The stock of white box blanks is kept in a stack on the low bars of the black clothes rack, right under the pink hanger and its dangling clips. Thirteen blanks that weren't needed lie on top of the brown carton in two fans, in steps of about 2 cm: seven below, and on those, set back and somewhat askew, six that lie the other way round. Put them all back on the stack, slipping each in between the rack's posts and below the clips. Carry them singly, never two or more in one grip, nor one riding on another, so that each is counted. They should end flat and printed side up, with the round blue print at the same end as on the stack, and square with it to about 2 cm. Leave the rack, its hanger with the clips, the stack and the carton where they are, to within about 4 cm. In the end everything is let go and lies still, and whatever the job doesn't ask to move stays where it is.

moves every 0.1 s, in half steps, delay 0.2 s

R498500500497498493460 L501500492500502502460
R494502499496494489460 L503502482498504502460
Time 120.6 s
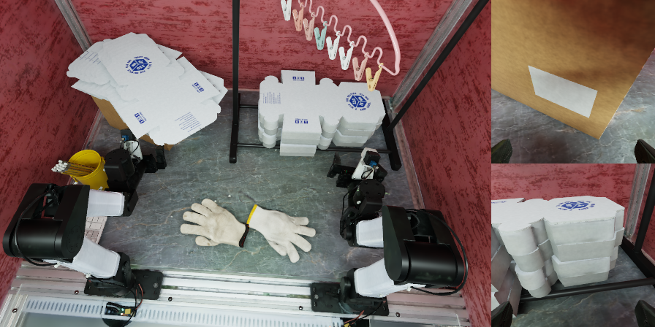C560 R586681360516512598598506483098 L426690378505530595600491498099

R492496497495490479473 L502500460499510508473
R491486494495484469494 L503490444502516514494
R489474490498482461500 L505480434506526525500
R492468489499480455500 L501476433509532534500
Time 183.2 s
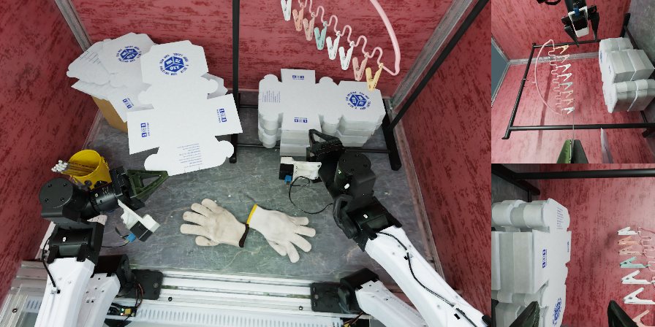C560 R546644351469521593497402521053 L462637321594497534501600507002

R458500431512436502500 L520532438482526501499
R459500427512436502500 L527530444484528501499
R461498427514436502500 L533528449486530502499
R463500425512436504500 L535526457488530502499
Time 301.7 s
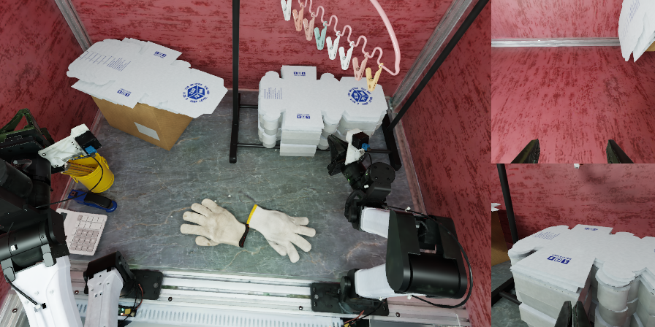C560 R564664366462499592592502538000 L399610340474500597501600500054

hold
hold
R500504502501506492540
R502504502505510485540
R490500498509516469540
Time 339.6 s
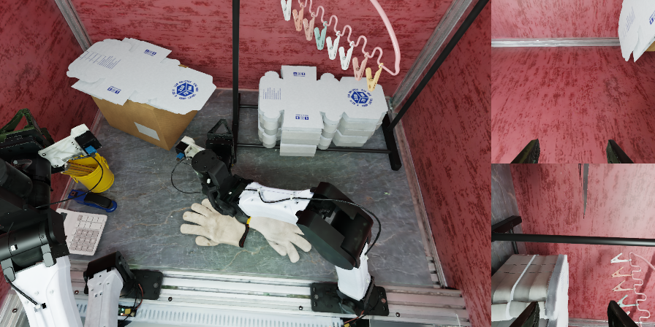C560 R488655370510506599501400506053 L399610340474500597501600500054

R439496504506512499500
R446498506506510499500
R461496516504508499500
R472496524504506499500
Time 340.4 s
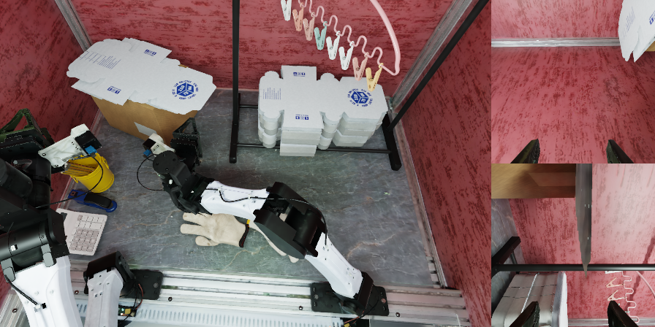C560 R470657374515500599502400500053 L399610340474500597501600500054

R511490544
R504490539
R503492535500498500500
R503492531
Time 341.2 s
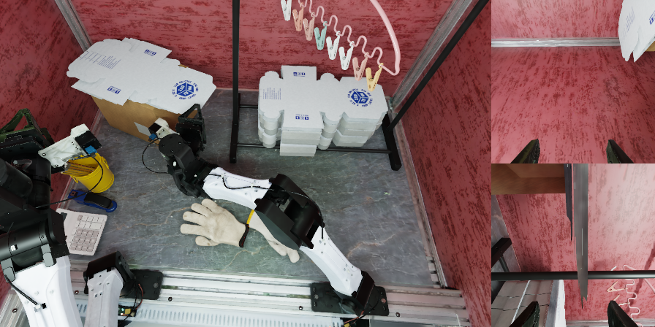C560 R473655384518500598502400500053 L399610340474500597501600500054

R500476510
R500476510
R503480509
R505482509
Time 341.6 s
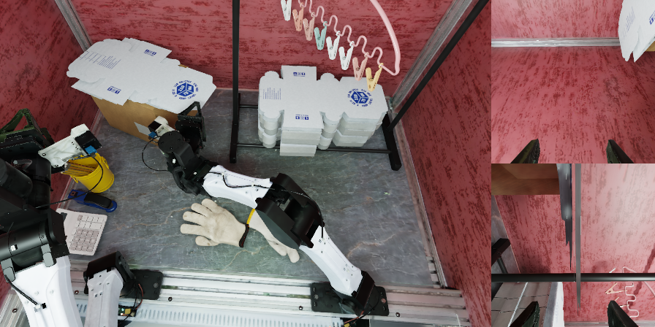C560 R473654384517501598502400500053 L399610340474500597501600500054

R505484509
R505484509
R505482507
R503484505
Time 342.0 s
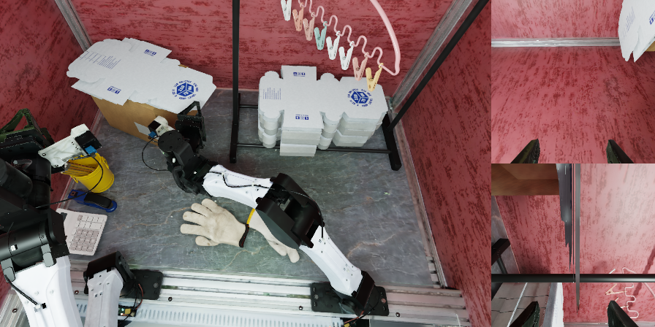C560 R473653385517501599501400501053 L399610340474500597501600500054

R500488500
R498490498
R500492498
R500492498
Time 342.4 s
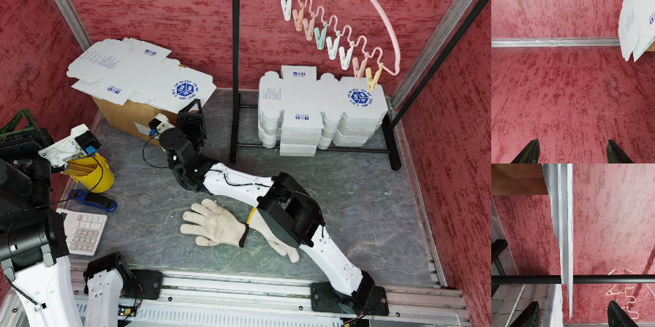C560 R473652385517500599502400500053 L399610340474500597501600500054

R500494498
R500494498
R500494498
R500494498
R500494498
R500494498
R500494498
R500494498
R500494498
R502494500
R502494500
R502494500
R500494498
R500494498502500502460
R500496500500500502460
R500498500500500502465
R500500500500500502486
hold
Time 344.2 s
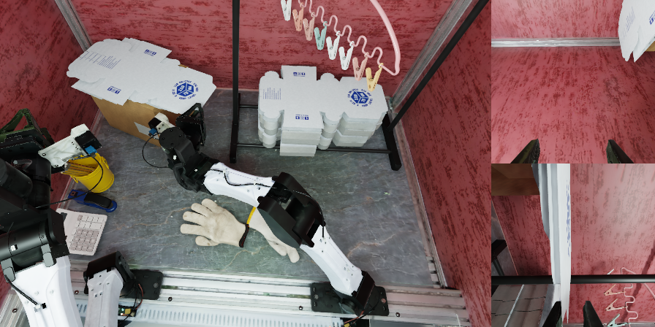C560 R474652385517500599502400500003 L399610340474500597501600500054

hold
hold
hold
hold
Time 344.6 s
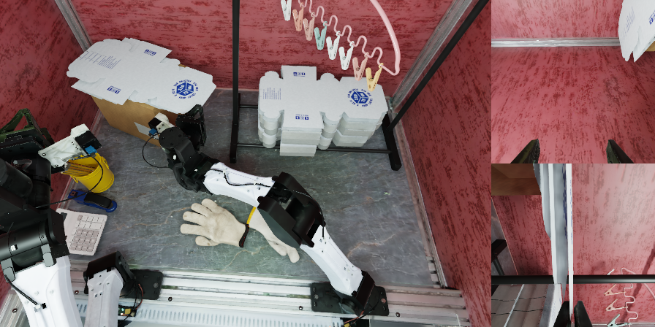C560 R474652385517501599502400500001 L399610340474500597501600500054

hold
hold
hold
R500492500
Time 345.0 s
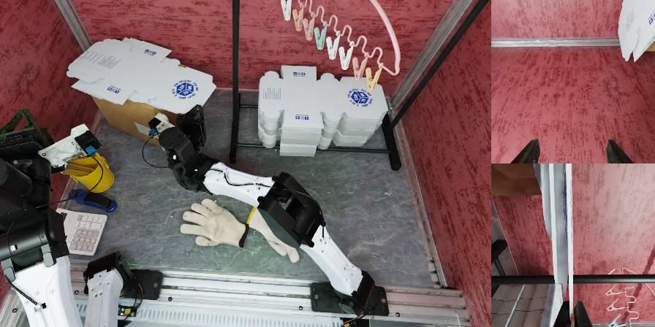C560 R474652385517501599502400500001 L399610340474500597501600500054

R502486500500500498499
R501462496
R502440490502500500499
R501424480503500505499
R503420470505498505499
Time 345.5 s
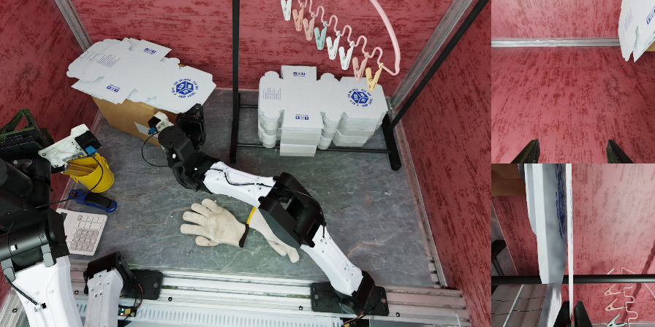C560 R474649385517501599503400500001 L399610340474500597501600500054

R507438457503494505499
R510460449502490502499
R529490446500486498499
R542508452499484496499
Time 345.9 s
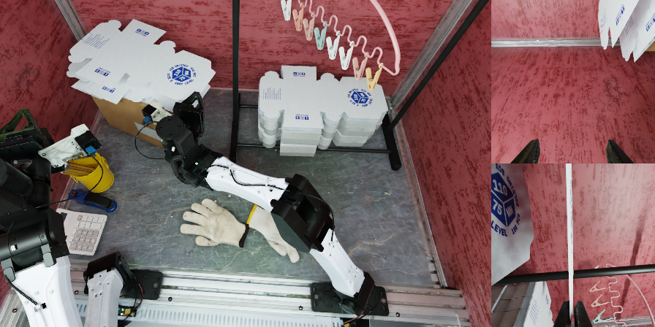C560 R476634380515498599509400496001 L399610340474500597501600500054

R555518458501480496499
R558514465500480498499
R562512467502478500499
R565512474502478500499
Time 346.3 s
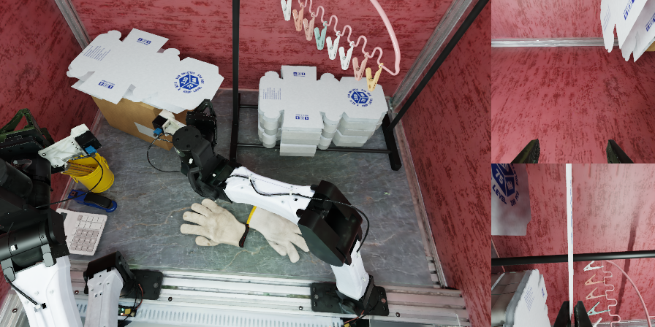C560 R485634371506499600506400499001 L399610340474500597501600500054

R569516477502480498499
R568520479500480498499
R565524476501478496499
R565526476501478496499
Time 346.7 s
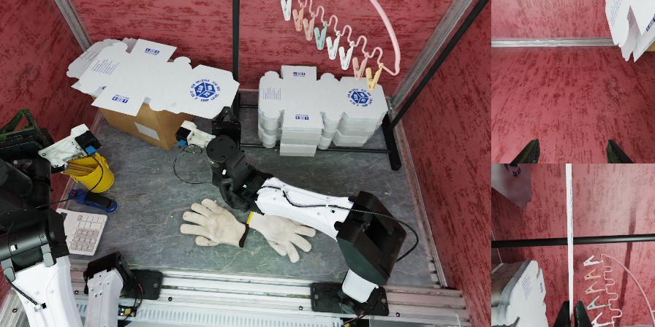C560 R498633366498499600507400499001 L399610340474500597501600500054

R565526476499478496499
R562526478499478496499
R562528478499478494499
R560534477497478493499
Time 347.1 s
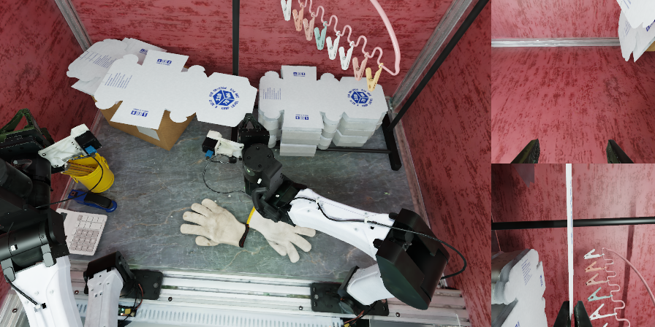C560 R511634362489499599507400500001 L399610340474500597501600500054

R560540477495478491499
R558542479495478491499
R558546479494478489499
R558550481492478489499
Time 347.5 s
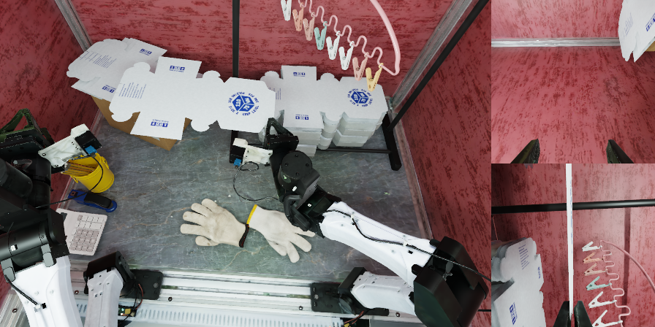C560 R525634358482497598508400499001 L399610340474500597501600500054

R556552481492478489499
R555552483490478488499
R553552484490478488499
R555552488490478488499
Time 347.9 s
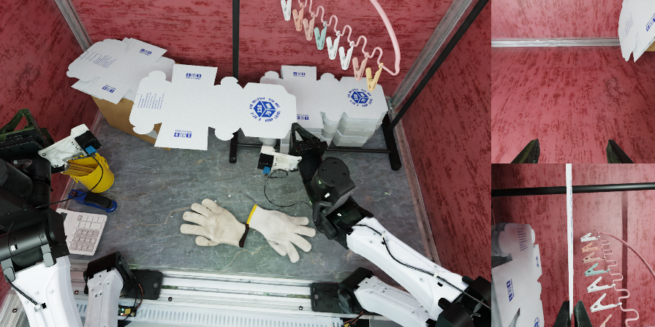C560 R539634355476496597508400498001 L399610340474500597501600500054

R554554490492478489499
R554554492492478489499
R553552498492480489499
R555548501491482491499
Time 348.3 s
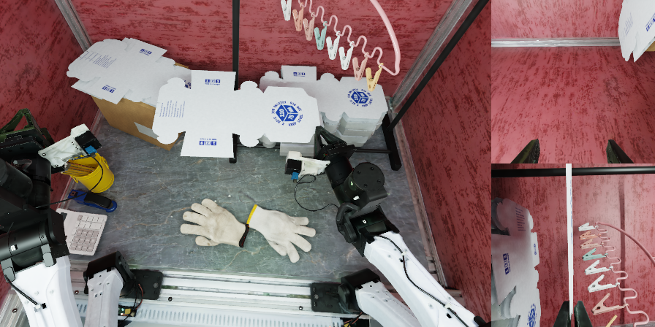C560 R553635353473495596507400497001 L399610340474500597501600500054

R558546507491484491499
R559544510493486491499
R560544518493486493499
R561542524495488493499
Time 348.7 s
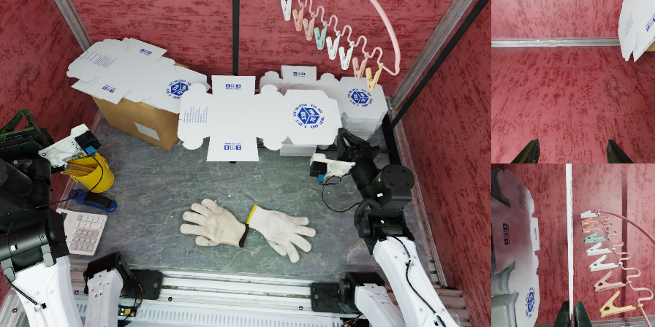C560 R567636354472496596504400498001 L399610340474500597501600500054

R562536528495490493499
R564526531499492494499
R565514537501494494499
R566512541501496492499
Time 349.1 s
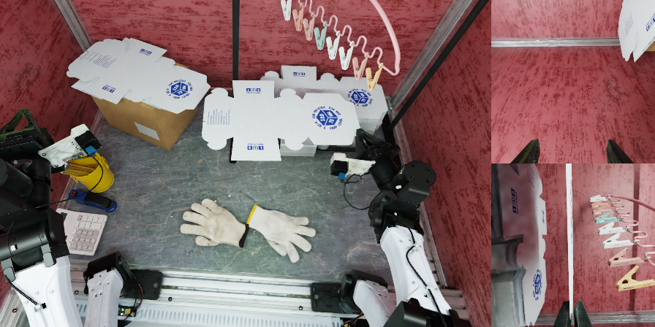C560 R580642357472500596504400502001 L399610340474500597501600500054

R568516545499498494499
R569522548
R571528552497500495499
R570532556494502497499
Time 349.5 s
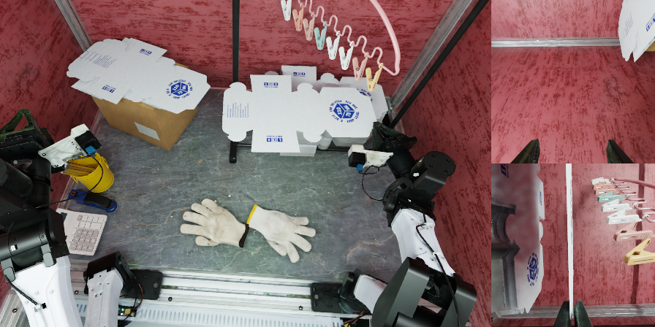C560 R592641364474500596503400501001 L399610340474500597501600500054

R568532557494502497499
R567534561494504497499
R569540564492504497499
R562548571488504498499
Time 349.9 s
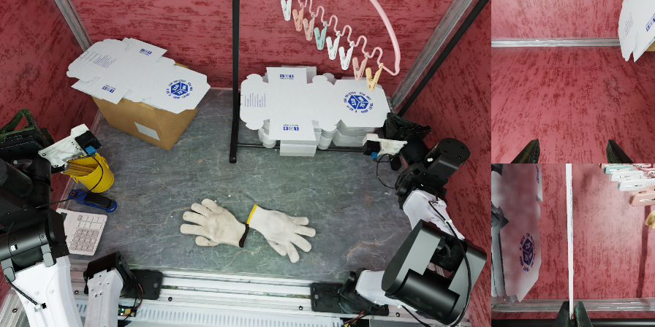C560 R603642373476501597502400502001 L399610340474500597501600500054

R555550572488504498499
R538552553488502500499
R529560549484502501499
R523564548484502501499
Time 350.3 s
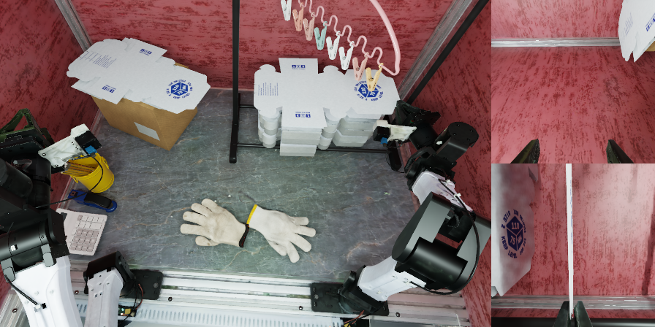C560 R611642383477502597500400502001 L399610340474500597501600500054

R524562552484502501499
R520566550482504501499
R513570543482504501499
R508568538482502501499
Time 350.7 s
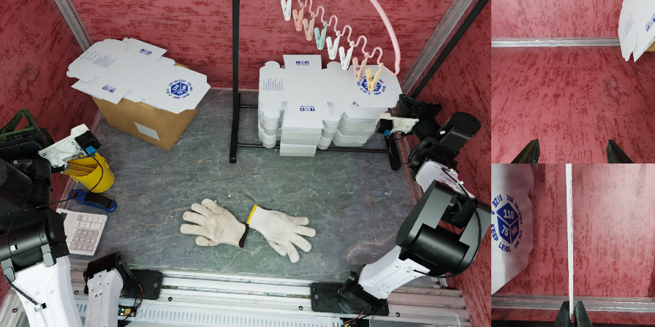C560 R614643388477504597499400504001 L399610340474500597501600500054

R509568534482502501499
R510566528484502501499
R510566524484502501499
R508568524484502501499
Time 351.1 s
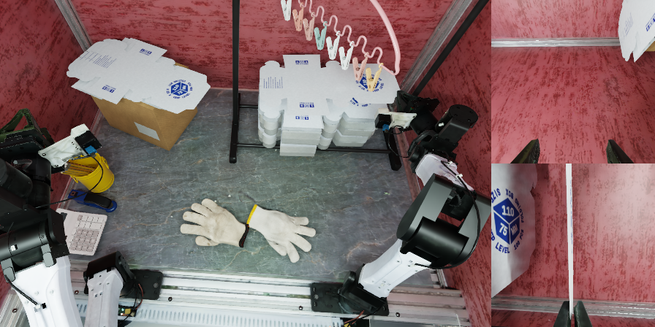C560 R614644392477507597498400507001 L399610340474500597501600500054

R508568528482502501499
R506568525482502501499
R507566521484502501499
R508564515486502502499
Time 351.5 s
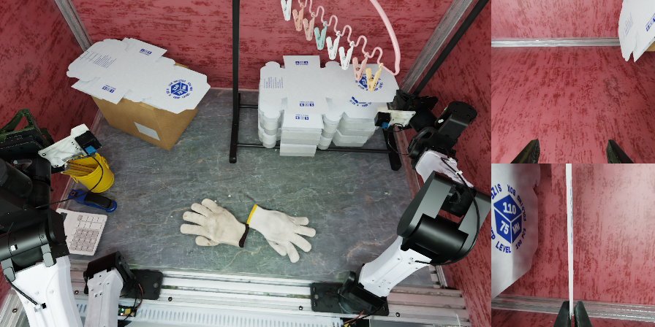C560 R614645394477510597498400509001 L399610340474500597501600500054

R506564513488502502499
R506560511488502502499
R506558511488502502499
R505552509489502502499
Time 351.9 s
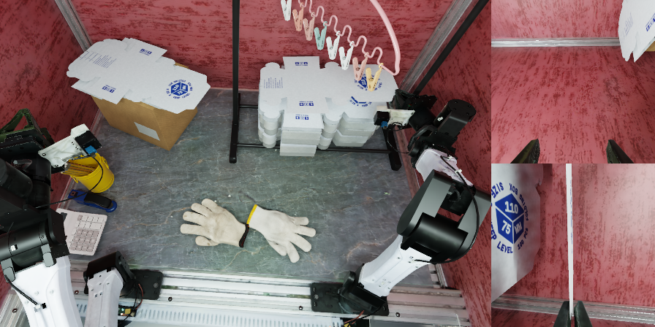C560 R614647395478511597497401511001 L399610340474500597501600500054

R503534505493502503499
R500514502
R498504500
R498502498
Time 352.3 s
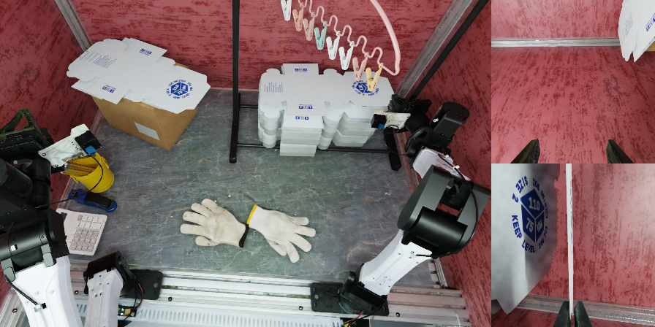C560 R615653396479515596499401515001 L399610340474500597501600500054

hold
hold
R498502498
hold
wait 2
